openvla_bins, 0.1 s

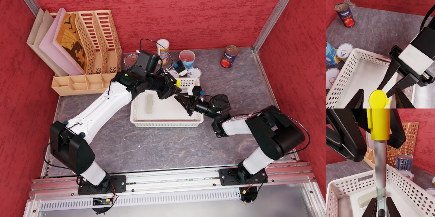R 65 -53 798, -88 -41 23, 47 -79 39, 10. L 55 -89 730, 75 3 66, 33 85 -41, 40. Camera 853, -1 -46 -89

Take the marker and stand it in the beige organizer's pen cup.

128 128 128 128 128 128 1 128 128 128 128 128 128 111
